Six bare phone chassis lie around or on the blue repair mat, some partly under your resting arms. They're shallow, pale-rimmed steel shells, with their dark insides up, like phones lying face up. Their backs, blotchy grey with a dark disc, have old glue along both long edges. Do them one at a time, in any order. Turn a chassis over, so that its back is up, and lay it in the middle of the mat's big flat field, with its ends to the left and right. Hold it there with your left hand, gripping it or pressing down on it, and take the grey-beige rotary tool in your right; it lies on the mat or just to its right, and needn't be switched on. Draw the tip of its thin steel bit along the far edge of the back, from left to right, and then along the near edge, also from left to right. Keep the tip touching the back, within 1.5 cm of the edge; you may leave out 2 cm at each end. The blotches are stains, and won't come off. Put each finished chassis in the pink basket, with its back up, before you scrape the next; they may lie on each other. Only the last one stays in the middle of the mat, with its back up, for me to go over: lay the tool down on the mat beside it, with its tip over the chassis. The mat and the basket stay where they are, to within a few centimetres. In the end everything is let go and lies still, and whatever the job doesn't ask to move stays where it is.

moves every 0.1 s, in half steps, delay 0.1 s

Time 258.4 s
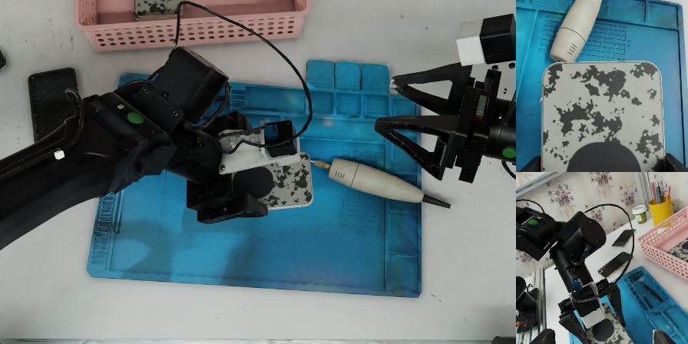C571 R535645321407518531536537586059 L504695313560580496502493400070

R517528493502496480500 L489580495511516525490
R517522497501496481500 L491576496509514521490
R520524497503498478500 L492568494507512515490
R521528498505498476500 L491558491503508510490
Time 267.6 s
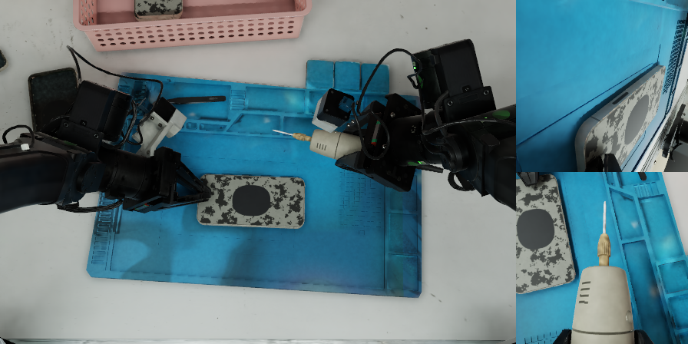C571 R527689326446582520525492597035 L486709316580561497561420498000

R462500488485494442490 L494510498
R460500494487494442490 L495510497
R455496497492492443490 L495510497
R480500498494496457490 L494510498
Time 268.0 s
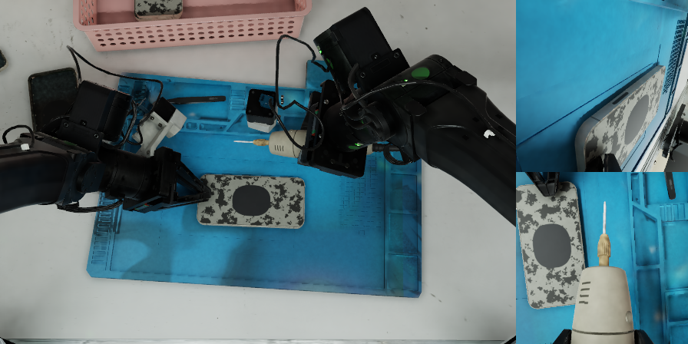C571 R516687326465593513514492599035 L486709316580561497561420498000

R479512492496496468490 L494510498
R481520489495496477490 L494510498
R465520497496494482490 L495510497
R458516500498494486490 L495510497
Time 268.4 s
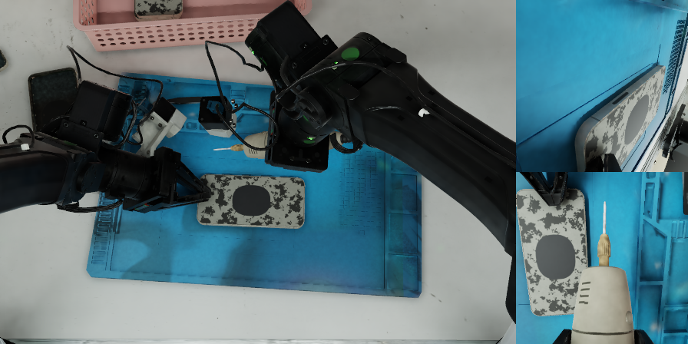C571 R507689326479597509506492600035 L486709316580561497561420498000

R471510499500496490490 L494510498
R480506500500498493490 L494510498
R487506501 L494510498
R486508502498500496490 L495510497
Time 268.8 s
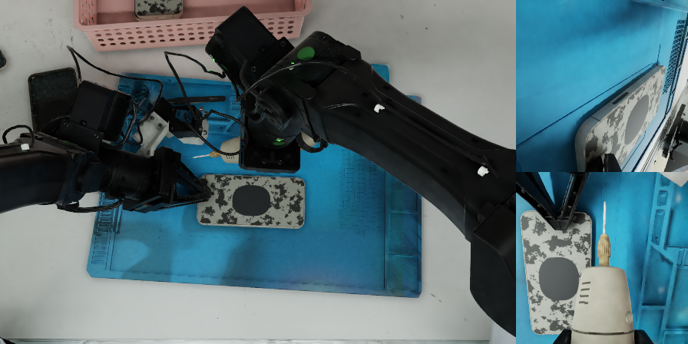C571 R502690326481598508501492600035 L486709316580561497561420498000

R487510501498500496490 L495510497
R487510501498498496490 L495510497
R487508501 L494510498
R487506501 L494510498
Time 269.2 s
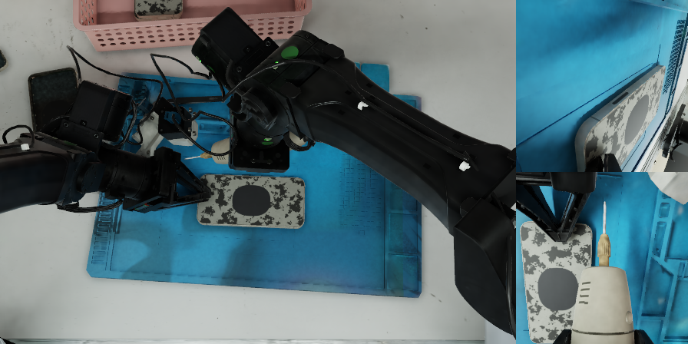C571 R499691326482598507500493600035 L486709316580561497561420498000

R490506500500498497490 L494510498
R496504499 L495510497
R500504500 L494510498
R504504501 L494510498
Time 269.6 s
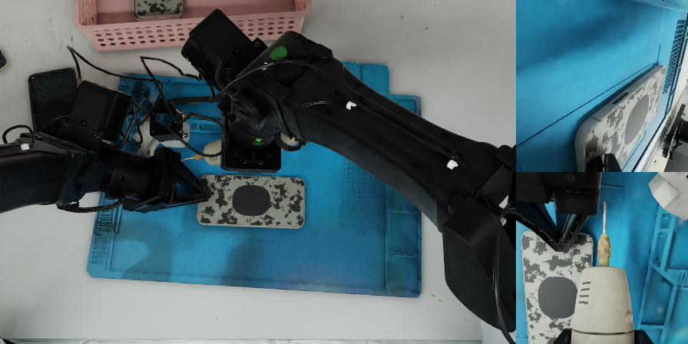C571 R497692326482598507498493600035 L486709316580561497561420498000

R504502501 L494510498
R504504501 L495510497
R504502501 L495510497
R504502501 L494510498
R503502502 L494510498
L494510498
L495510497
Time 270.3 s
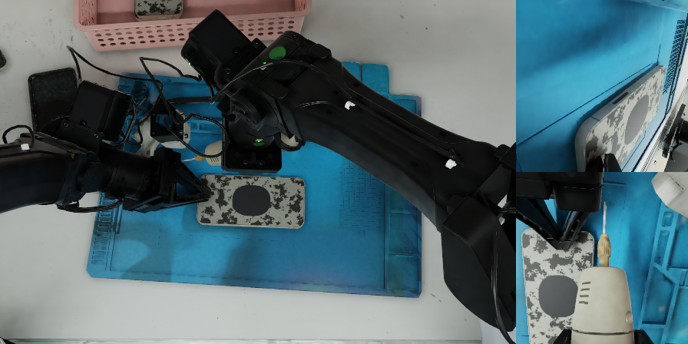C571 R497692326483598507499493600035 L486709316580561497561420498000

L495510497
L495510497
R520514490495502497490 L494510498
R539528476491504491490 L494510498
R544532473490504490490 L494510498
R537524475491504491490 L495510497
R521500491 L494510498
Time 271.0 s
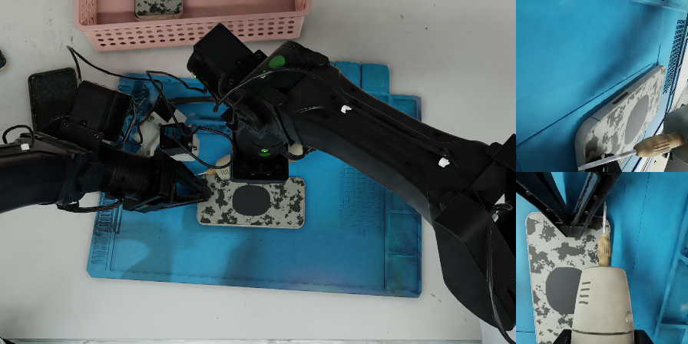C571 R501697322488599502498498600035 L486709316580561497561420498000

R514492498 L494510498
R514492498 L494510498
R513492495 L495510497
R512492496 L495510497
R514492498 L495510497
R511490498 L494510498
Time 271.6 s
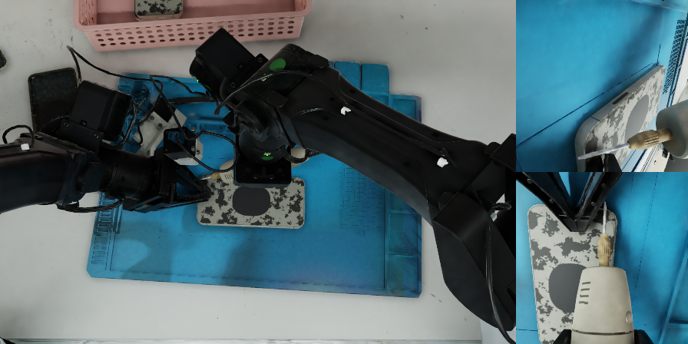C571 R502698321489599501499499600035 L486709316580561497561420498000

R506488499 L494510498
R507498497500500500490 L494510498
R508512496497500498490 L494510498
R515522496493502495490 L494510498
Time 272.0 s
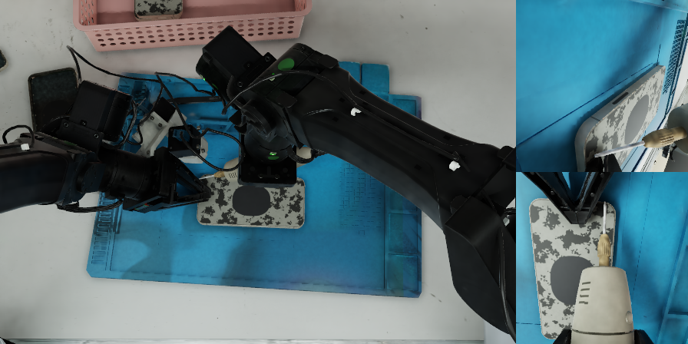C571 R504697321489599502500498600035 L486709316580561497561420498000

R520526497495502494490 L495510497
R528524495495504494490 L495510497
R532520493495504494490 L495510497
R543518491493506493490 L494510498
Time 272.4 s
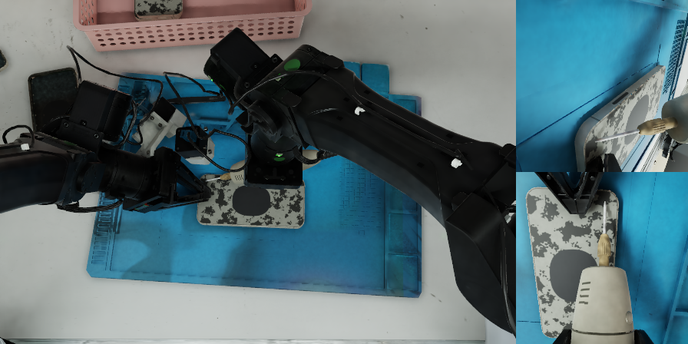C571 R506698321488599501502500600035 L486709316580561497561420498000

R553516488491508491490 L494510498
R556514486493508490490 L494510498
R556512486493508490490 L495510497
R554510487494508491490 L495510497
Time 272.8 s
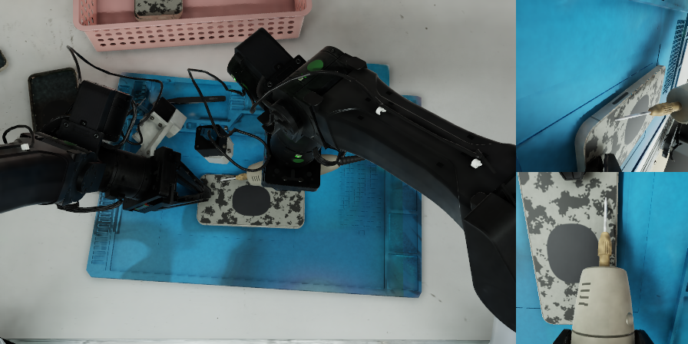C571 R513699320490599499507502600035 L486709316580561497561420498000

R552510486494508491490 L494510498
R552508486493508493490 L494510498
R550508484493508493490 L494510498
R550508484493508493490 L495510497
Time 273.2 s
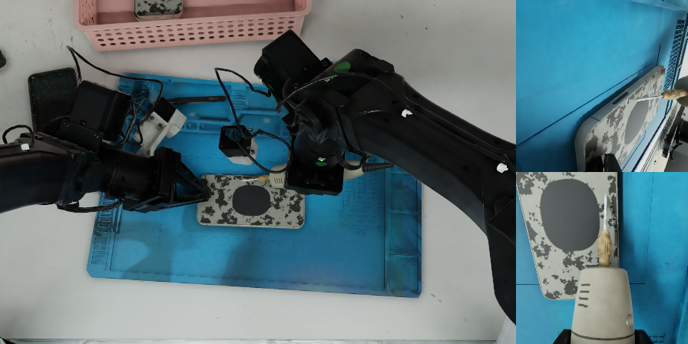C571 R521699319492600498513503599035 L486709316580561497561420498000

R549506483493508493490 L495510497
R549506483495508494490 L495510497
R549506483495510494490 L494510498
R549506483493510495490 L494510498
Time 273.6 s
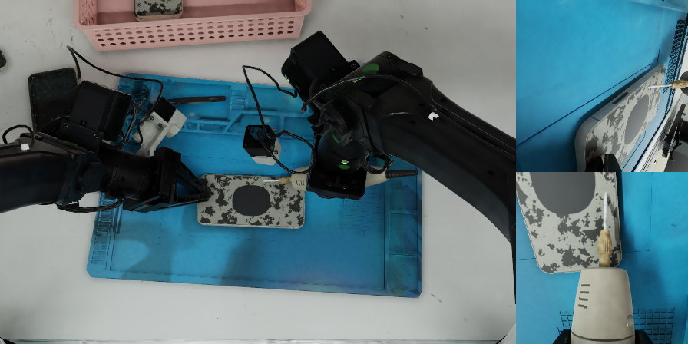C571 R528699317493600497518504598035 L486709316580561497561420498000

R546506484493510495490 L494510498
R546506484493510495490 L495510497
R544506483493510495490 L494510498
R536486481502506501490 L494510498
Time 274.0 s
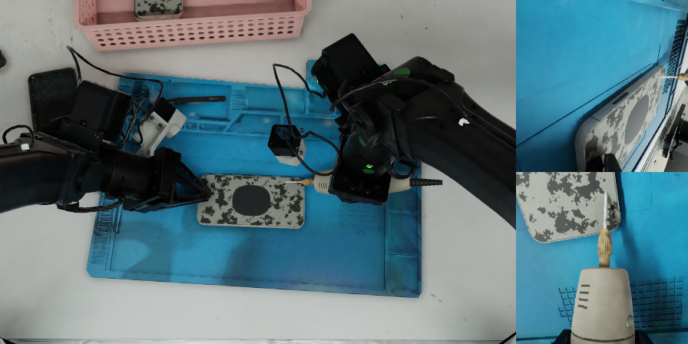C571 R535699316494600497525505597035 L486709316580561497561420498000

R527464480509504504490 L494510498
R488464472510492503490 L495510497
R452474468506480499490 L495510497
R433494462500476493490 L494510498
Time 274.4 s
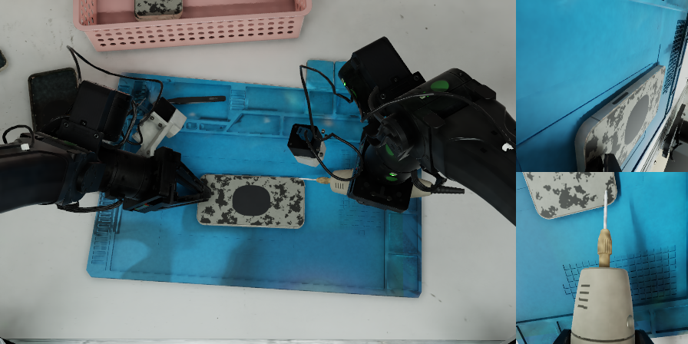C571 R537693314491600503526499597035 L486709316580561497561420498000

R422500462497472490490 L494510498
R419496469499476492490 L494510498
R424498473499478492490 L495510497
R420502478499478492490 L494510498
